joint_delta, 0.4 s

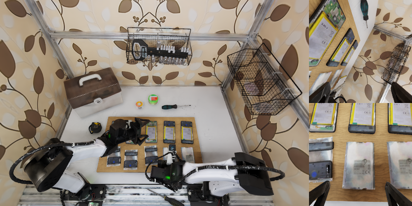R joints 81 75 36 -46 38 81, 131 -121 67, 62 -1 -78, -2 -100 0, 88. L joints -39 85 32 32 17 -103, 286 4 140, 49 -79 -36, 47 -11 88, 90. Camera -123 -33 894, 61 0 -79, 0 -100 1

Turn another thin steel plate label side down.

R489527469577497487501 L500500500500500500501
